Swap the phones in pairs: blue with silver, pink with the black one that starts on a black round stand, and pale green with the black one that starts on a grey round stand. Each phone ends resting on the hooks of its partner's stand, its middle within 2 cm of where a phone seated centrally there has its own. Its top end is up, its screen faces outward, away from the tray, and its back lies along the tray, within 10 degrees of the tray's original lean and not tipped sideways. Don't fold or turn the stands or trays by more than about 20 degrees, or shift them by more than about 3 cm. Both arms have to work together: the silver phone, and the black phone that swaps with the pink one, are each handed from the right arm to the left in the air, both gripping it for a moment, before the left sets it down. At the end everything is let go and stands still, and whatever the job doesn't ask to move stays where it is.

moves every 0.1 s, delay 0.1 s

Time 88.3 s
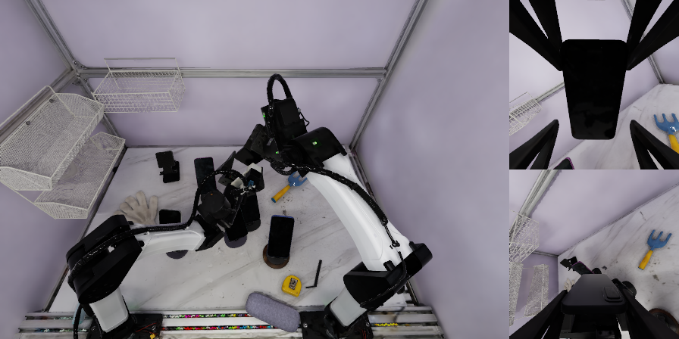C551 R510612358473565571583553482072 L499627361534477591582555483092

L501504509
L500504506
L499504504
L499505503
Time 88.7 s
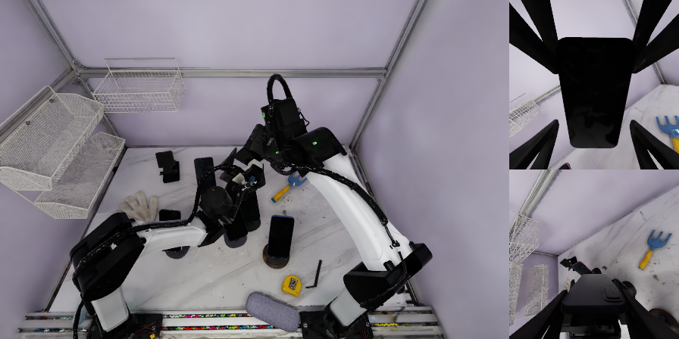C551 R510612358473565571583553482072 L500627363534478591582555483092

L499504503
L499503503
L499502502
hold
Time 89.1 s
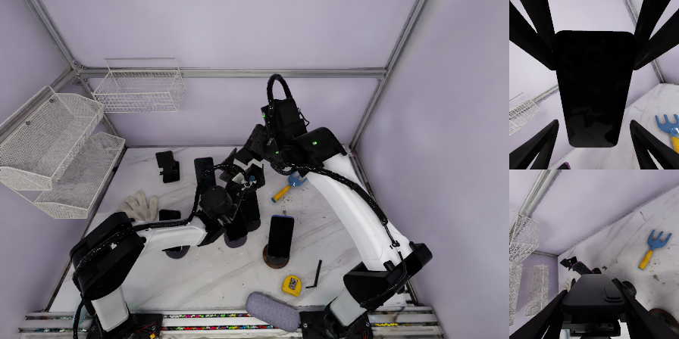C551 R510612358473565571583553482072 L500628363534479592582555482092

hold
hold
hold
L500500500501500500466
